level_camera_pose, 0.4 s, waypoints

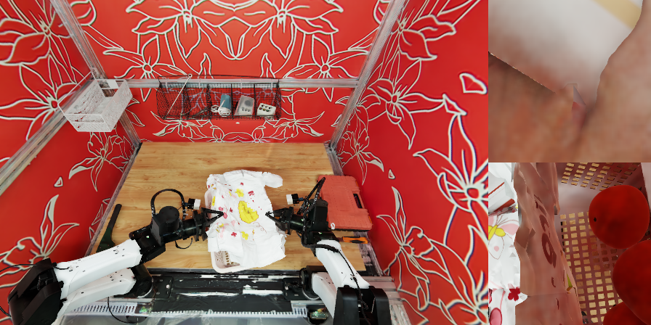R 94 728 357, -89 24 40, 23 97 -7, 13. L -98 705 326, 88 28 38, 23 -96 17, 70. Camera 871, 0 76 65, 100 0 0
R523682339411524540523597493013 L476676332588528538523404517070

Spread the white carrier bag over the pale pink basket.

R523682339411524539523597493000 L476676332588527539522404517031
